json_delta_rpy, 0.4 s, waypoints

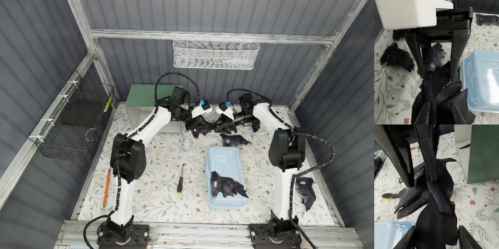R 432 -96 169, -6 88 -48, 97 -6 -24, 46. L 425 -31 208, 7 -81 -58, -99 -10 2, 20. Camera -114 58 877, 62 -1 -78, -1 -100 1

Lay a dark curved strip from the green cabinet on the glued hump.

{"right": {"position": {"x": -0.3, "y": -0.3, "z": -0.5}, "rotation": {"roll": 0.2, "pitch": -0.1, "yaw": 0.1}, "grip": 0.39}, "left": {"position": {"x": -22.2, "y": 38.6, "z": 21.1}, "rotation": {"roll": 8.3, "pitch": 3.1, "yaw": 14.5}}}
